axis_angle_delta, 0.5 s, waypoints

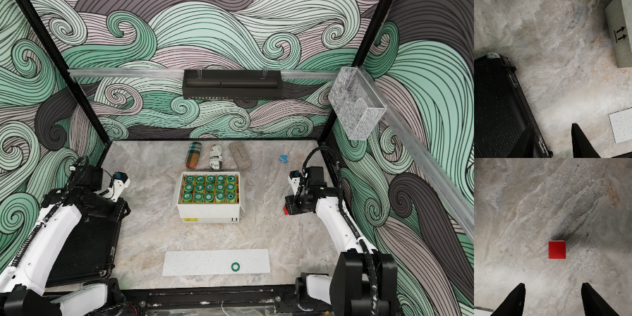R 289 -306 112, 41 8 -91, 20 -98 0, 55. L 253 303 161, 35 -10 -93, -27 -96 1, 34. Camera -117 -58 865, 65 -4 -76, -3 -100 2

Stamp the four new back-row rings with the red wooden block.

right position: -0.2 0.0 0.2; rotation: -0.94 -0.34 0.01 0.2; gripper: 5.5
left position: 0.0 0.0 0.0; rotation: 0.11 0.69 0.72 0.1; gripper: 3.4
